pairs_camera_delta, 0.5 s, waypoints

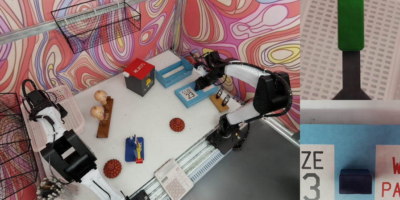R 309 -90 928, -16 29 94, 86 -43 28, 60. L -479 87 787, -38 21 90, 65 -63 42, 37. Camera 805, -1 -58 -81

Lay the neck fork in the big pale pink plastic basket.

R: position x=+1 y=+1 z=+0 rotation rx=-0.5 ry=+0.3 rz=+0.1 grip=+1 | L: position x=+4 y=+49 z=+59 rotation rx=-2.1 ry=+0.0 rz=-0.8 grip=-37
